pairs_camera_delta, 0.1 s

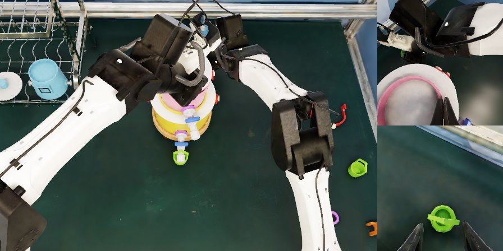R 34 -200 1010, -45 -21 87, 80 -52 29, 51. L 16 -99 740, 48 -10 87, 67 68 -30, 3. Camera 866, 5 -43 -90

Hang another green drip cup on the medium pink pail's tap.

R: position x=-6 y=-1 z=+16 rotation rx=+0.4 ry=-0.2 rz=+0.2 grip=+1 | L: position x=-1 y=+4 z=+7 rotation rx=-0.2 ry=-0.1 rz=+0.0 grip=-3
